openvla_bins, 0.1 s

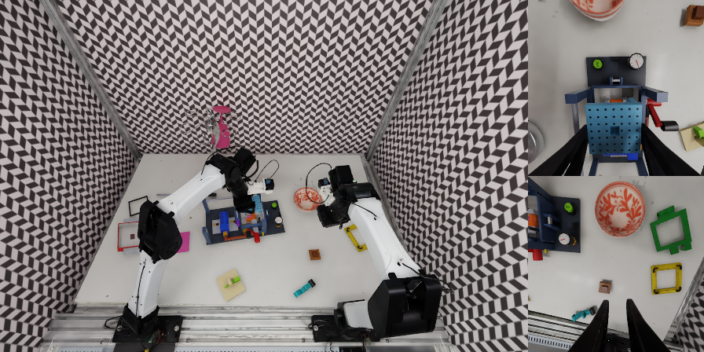R 210 145 800, -6 41 91, 97 -20 16, 25. L -50 101 893, 32 55 77, 17 77 -62, 64. Camera 880, -1 -63 -77

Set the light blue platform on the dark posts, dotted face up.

128 128 130 127 129 128 71 128 130 130 127 128 128 151
